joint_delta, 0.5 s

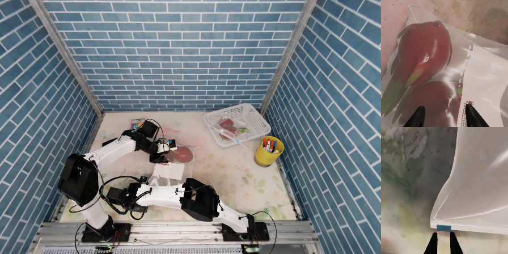R joints 79 134 110 -55 9 87, 112 180 29, 18 16 -97, -12 -98 -19, 15. L joints -27 102 75 -43 26 52, 321 60 110, 8 -53 -84, -99 -12 -2, 51. Camera -126 -62 889, 64 0 -77, -1 -100 0

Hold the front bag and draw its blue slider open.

R487498493507499488485 L503504496484489496499
